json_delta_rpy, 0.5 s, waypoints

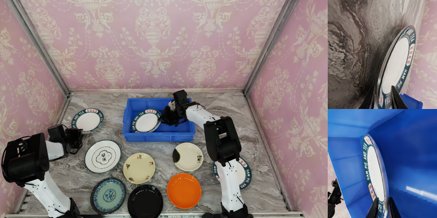R 468 -29 73, 21 68 -70, -17 -68 -72, 16. L 426 399 23, 80 -7 -59, 59 -5 81, 25. Camera -118 -49 887, 63 0 -78, 0 -100 -1

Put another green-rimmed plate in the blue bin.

{"right": {"position": {"x": -11.0, "y": -23.1, "z": -11.8}, "rotation": {"roll": -3.5, "pitch": 3.0, "yaw": 0.7}, "grip": 0.29}, "left": {"position": {"x": 2.4, "y": -3.1, "z": 1.6}, "rotation": {"roll": -0.5, "pitch": -0.1, "yaw": 0.1}, "grip": 0.00}}
